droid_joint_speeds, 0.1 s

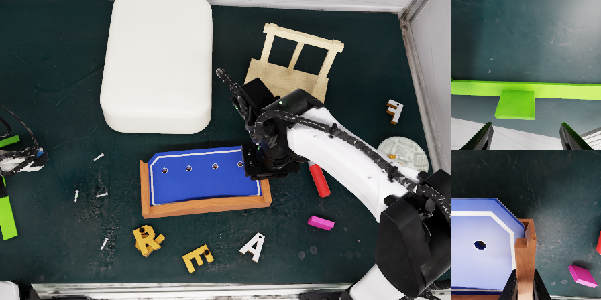R joints 33 102 76 -66 -2 28, 261 -133 92, -4 1 -100, 9 -100 -1, 15. L joints 15 94 57 -53 -15 84, 253 421 61, -5 27 -96, -93 -36 -5, 71. Camera -5 5 860, 38 -7 -92, -3 -100 7

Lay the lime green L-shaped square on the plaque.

[0.05, 0.07, 0.00, 0.02, 0.07, 0.33, 1.00, -0.02, 0.01, 0.00, 0.00, -0.02, -0.03, 0.23]
